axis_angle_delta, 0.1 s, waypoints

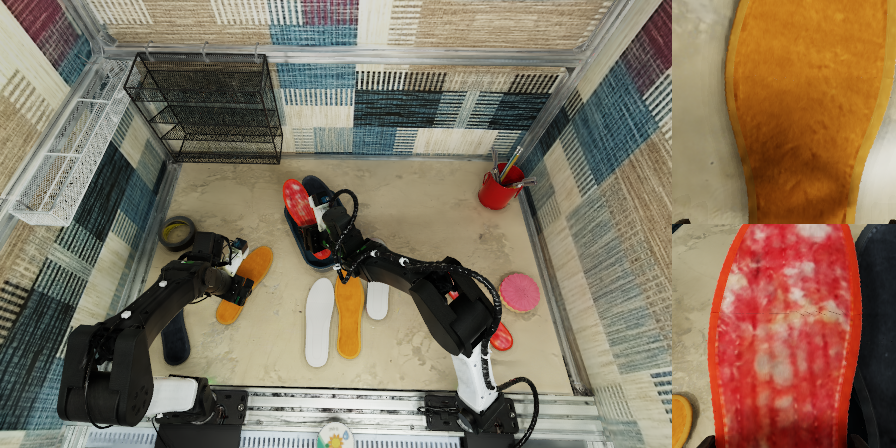R 435 79 94, 62 59 -52, 54 -80 -27, 58. L 281 276 40, 24 -8 -97, -36 -93 -1, 87. Camera -19 -8 910, 49 2 -87, 2 -100 -1

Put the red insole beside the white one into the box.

right position: -0.3 -0.3 -3.1; rotation: -0.70 0.71 -0.03 2.0; gripper: 5.2
left position: -0.4 -0.4 -1.9; rotation: -0.09 0.98 0.18 1.0; gripper: 8.7
